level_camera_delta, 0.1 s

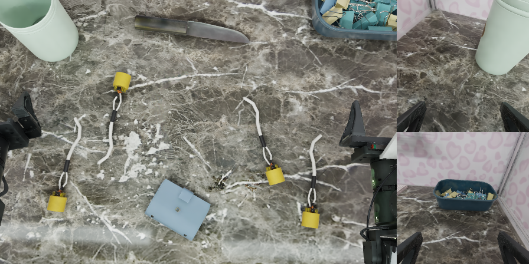R 333 639 143, 5 14 99, 100 -5 -5, 93. L -345 693 162, -13 51 85, 97 -10 20, 93. Camera 768, 2 99 16, 100 -2 0

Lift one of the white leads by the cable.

R499516494490502501460 L507500496498505500473
